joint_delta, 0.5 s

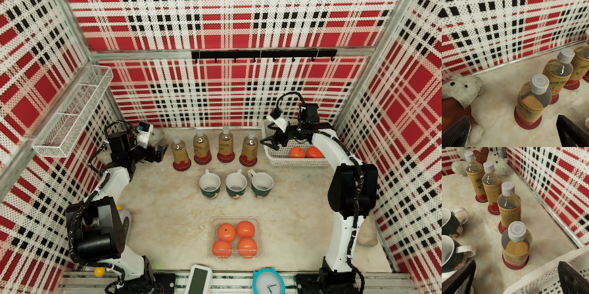R joints 3 120 105 -33 -48 -40, 519 -144 218, 39 78 -50, 90 -45 1, 93. L joints 12 92 62 1 31 17, 471 317 220, 83 -36 -42, -40 -92 -1, 94. Camera -116 34 898, 64 2 -77, 1 -100 -2

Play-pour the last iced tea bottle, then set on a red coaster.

R501504501496503500501 L500500500500500500501
